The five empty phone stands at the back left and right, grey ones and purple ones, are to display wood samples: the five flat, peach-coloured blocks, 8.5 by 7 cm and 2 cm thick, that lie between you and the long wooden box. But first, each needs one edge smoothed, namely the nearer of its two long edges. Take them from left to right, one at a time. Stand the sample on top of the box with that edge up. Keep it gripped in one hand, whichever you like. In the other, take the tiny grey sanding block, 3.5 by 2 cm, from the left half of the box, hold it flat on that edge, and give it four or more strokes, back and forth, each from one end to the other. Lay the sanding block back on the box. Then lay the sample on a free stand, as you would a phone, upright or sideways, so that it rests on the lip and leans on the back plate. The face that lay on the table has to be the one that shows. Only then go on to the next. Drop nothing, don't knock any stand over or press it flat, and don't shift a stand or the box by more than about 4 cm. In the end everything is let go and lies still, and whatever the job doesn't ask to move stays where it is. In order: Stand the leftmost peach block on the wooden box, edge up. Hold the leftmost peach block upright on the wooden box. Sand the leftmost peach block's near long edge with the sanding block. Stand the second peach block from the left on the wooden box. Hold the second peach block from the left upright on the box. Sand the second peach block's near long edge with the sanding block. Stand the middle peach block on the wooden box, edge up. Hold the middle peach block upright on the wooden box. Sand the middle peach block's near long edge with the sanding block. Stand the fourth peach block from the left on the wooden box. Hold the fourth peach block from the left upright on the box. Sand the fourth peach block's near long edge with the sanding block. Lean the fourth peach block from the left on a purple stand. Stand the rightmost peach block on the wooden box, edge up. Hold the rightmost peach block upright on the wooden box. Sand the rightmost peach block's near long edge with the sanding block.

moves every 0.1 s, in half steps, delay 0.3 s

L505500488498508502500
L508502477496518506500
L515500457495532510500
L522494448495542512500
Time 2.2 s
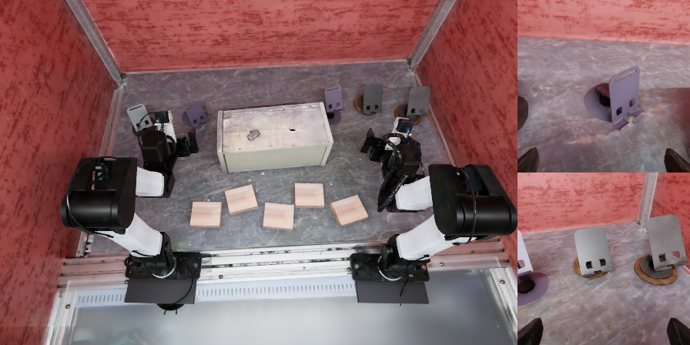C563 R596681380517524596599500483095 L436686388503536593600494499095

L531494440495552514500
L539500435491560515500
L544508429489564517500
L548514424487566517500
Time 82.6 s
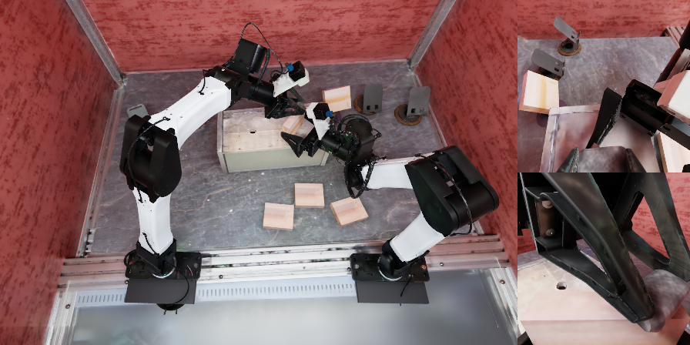C563 R520662378419509558558499581086 L528652379588548503502503400036

L446502423
L444502423
L453502438
L451508434
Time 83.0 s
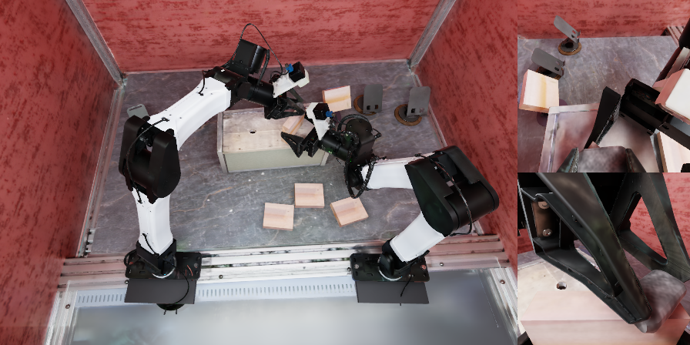C563 R520662378419509558558498581086 L526652377588548504502503400036

L449518434498502504500
L471520466
L496522502494502506500
L521520536494502506500
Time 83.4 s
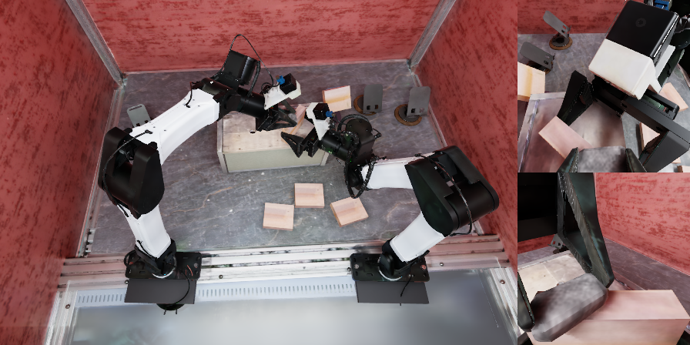C563 R520662378419509558558498581086 L521652367587549504502503400036

L532520553494502506500
L534520553494502506500
L532520551496500506500
L532518549496500506500
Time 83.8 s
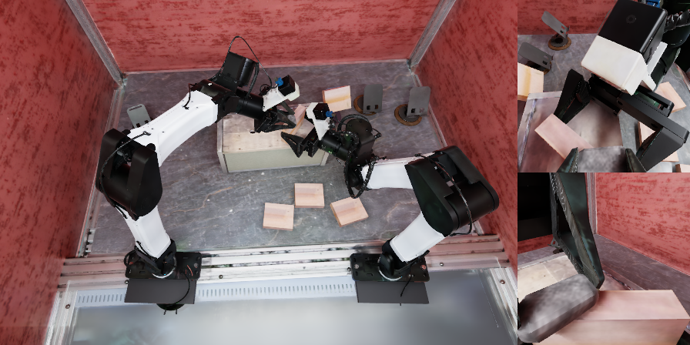C563 R520662378419509558558499581086 L521652367587548503502503400036

L528516546495500508500
L520516528493500508500
R500494500 L503502510494500506500
R500490500 L490490495494500506500
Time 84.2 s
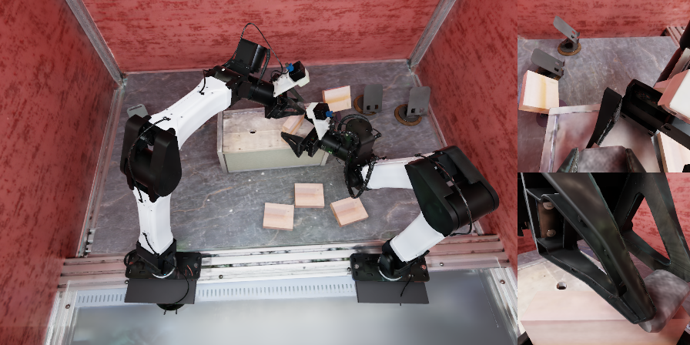C563 R520662378419509558558499581086 L528652379588548503502503400036

R500484500 L487480493496500504500
R500480500 L486478495
R500478500 L487484493
R500476500 L489486493
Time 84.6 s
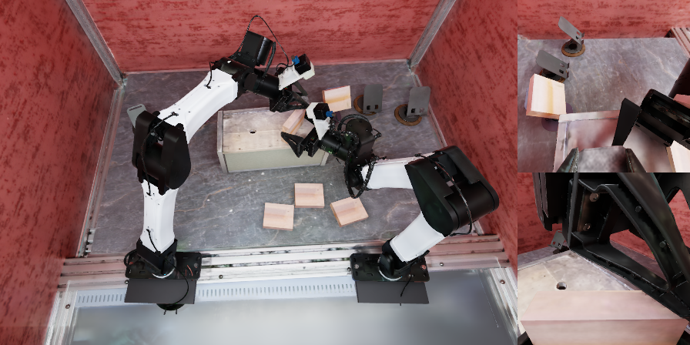C563 R520662378419509558558499581086 L530651383587549503502503400036

R500474500 L489488493
R500472502 L486488495
R500470502 L486492497
R500470502506498500490 L488496497
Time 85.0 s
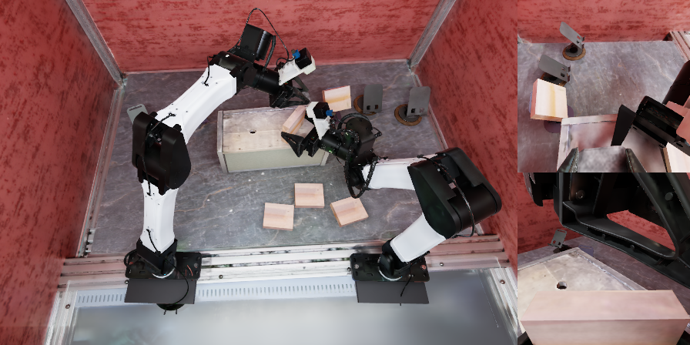C563 R520662378419511558559500581086 L530647383587549503502503400036

R500470502508500501490 L488502497
R500472502508500501490 L488508497
R500472502508500501490 L488510499
R500472502508500501490 L490508499
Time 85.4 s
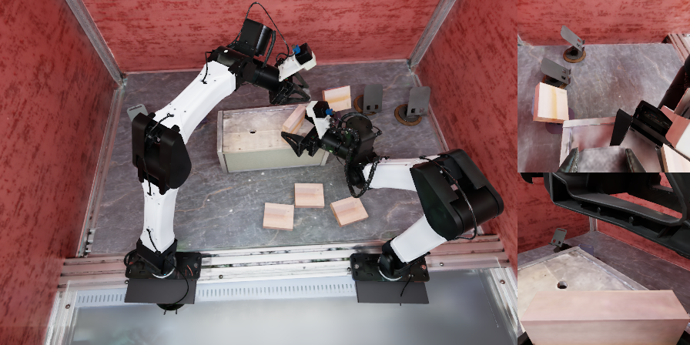C563 R520662378420512558559501581086 L530644382587549503502502400036

R500472502510500503490 L490508501
R500474502510500503490 L492506499
R500474502510500503490 L494504500
R500474502510500503490
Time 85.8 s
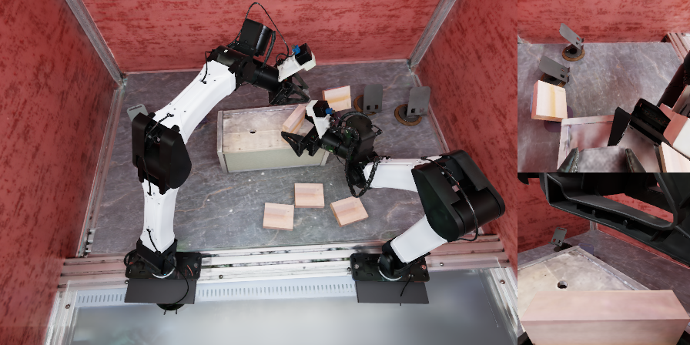C563 R520662378420513558559502581086 L529644382587550503502501400036

R500474502510500503490
R500474504510500503490
R500476504510500503490
R498476504510500503490
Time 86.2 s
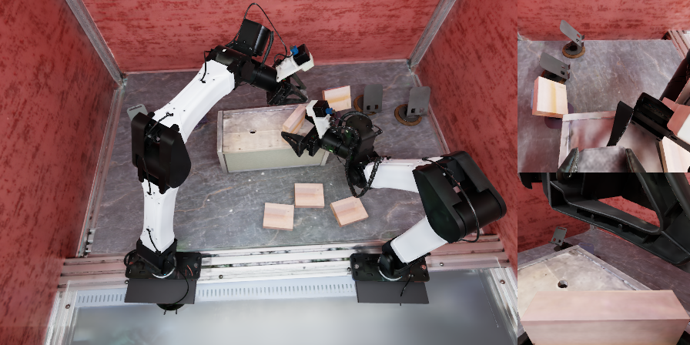C563 R520662378420514558559502581086 L528645382586550503502501400036

R498476504510500503490
R500476504510500503490
R500476504510500503490
R498476504510500503490
R498478504510500503490
R500478504510500503490
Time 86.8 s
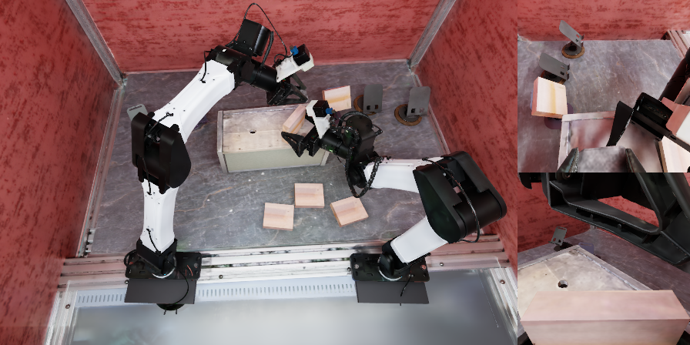C563 R520662378420514558559502581086 L528645382586550502502501400036

R500478502510500503490
R500480502508500503490
R498482502508498503490
R498486500506498502490
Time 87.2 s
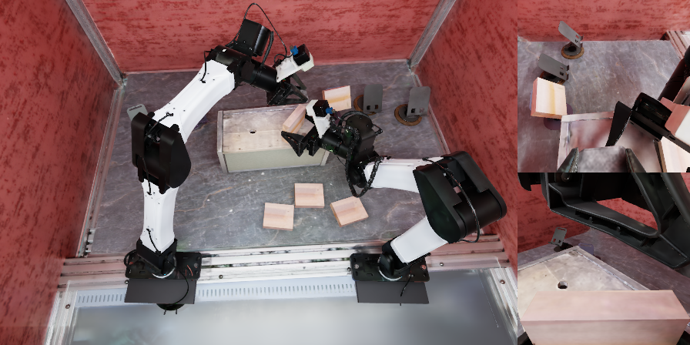C563 R520662378420514558559502581086 L528645382587550502502501400036

R500492500
hold
hold
R498504498
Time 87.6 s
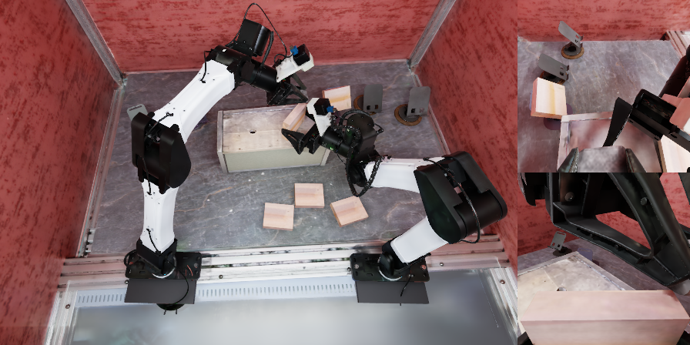C563 R520659378420511559559500581086 L528645382587550502502501400036

R498504498
R500504498
R500504498
R500504500
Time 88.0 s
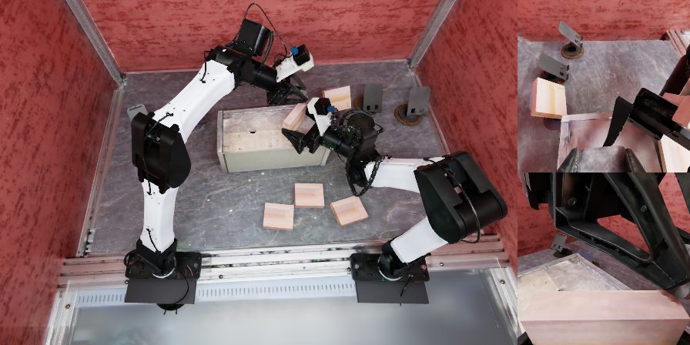C563 R520659378419510558558499581086 L528645382587550502502501400036

R500504500
R500504500
hold
L484506503500510502500
R500504500 L467514505496518504500
R500504500 L450532504496520504500
L438552495494520504500
L441558481494520504500
R500504500 L446564478496508500500
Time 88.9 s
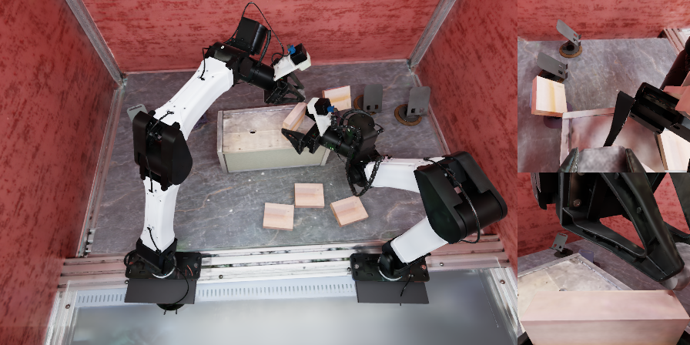C563 R520659378419510558558499581086 L526646384586550499498501400036

L447568480500496498500
L447560482504488496500
R502476500 L454520504519480491500
R504450500 L460498523527474490500
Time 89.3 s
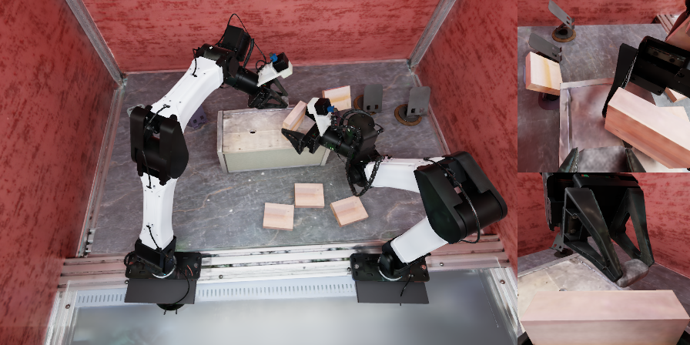C563 R520659378419510558558499581086 L517654385585552494494498400036

R531444512494506498490 L476494524525478492500
R556450525490510497490 L490500525518486495500
R572480530482512495490 L500502524514490497500
R574514530477510492490 L499506518510492501500
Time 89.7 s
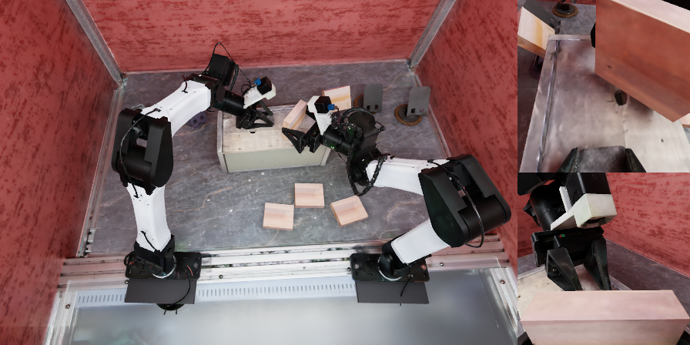C563 R521655378419510558558500581086 L507669380586551500503494400036

R572530526475510492490 L497512512506494502500
R574530526477510492490 L495514508504494504500
R551518516482506495490 L496516506502494506500
R549514516484506495490 L494514504500494506500
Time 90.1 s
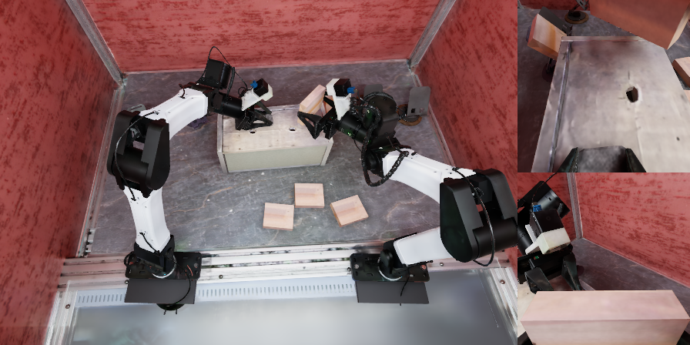C563 R531649384424512564565501576086 L507670383588548505506500400036

R553518518484508495490 L494514504499494508500
R570522526483514493490 L494514504497494508500
R555520520486510495490 L494514504497494508500
R553526520485512493490 L494514504497494508527
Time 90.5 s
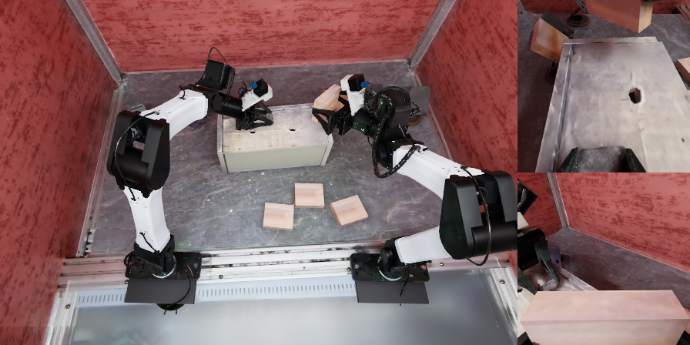C563 R544653388430521568571507570086 L507670383588547506505503400036

R557534521483512493490 L494514504497494508527
R572540530479518490490 L496510502498496506517
R554536522483514493490 L498504498
R554540522481516492490 L498504498
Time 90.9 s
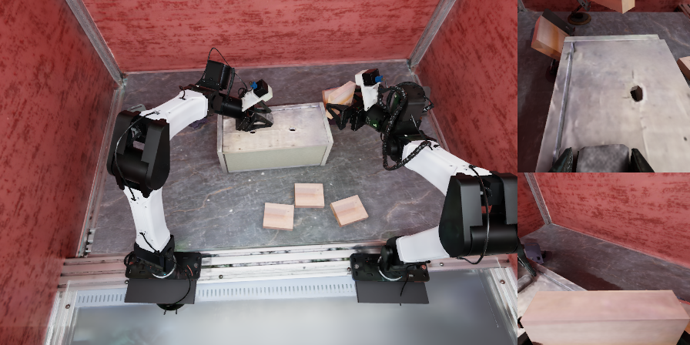C563 R553654392436526573576508564086 L507671383588547507506503400045

R560542523481518492490 L498504498
R580544532479524490490 L498504498
R564538525483518493490 L498504498
R562540523483518493490 L498488498
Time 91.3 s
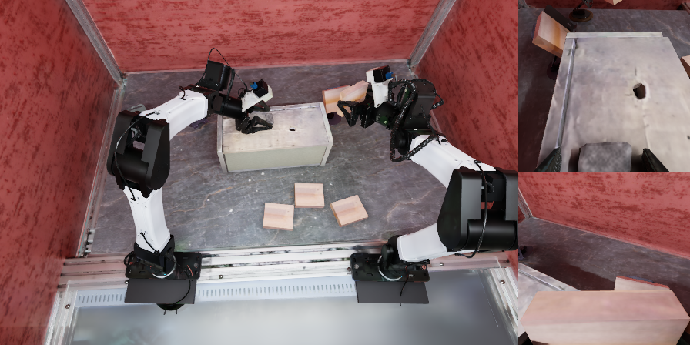C563 R564657396444533576582509556086 L506672384587548508507502400061

R564542523483520493490 L498472498
R578544528481526490490 L498458498
R563538521485520493490 L500458498
R563540519485522493490 L500436498
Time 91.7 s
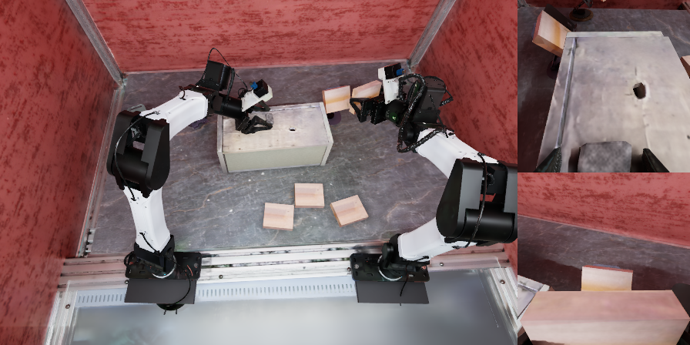C563 R574661400453539579588509547086 L506672384587549508508502400061

R569542519485522493490 L498412498506502494500
R580546524485528493490 L496392500509504493500
R563538519486522495490 L500398500513504489500
R551542518488518495490 L488402499513504489500
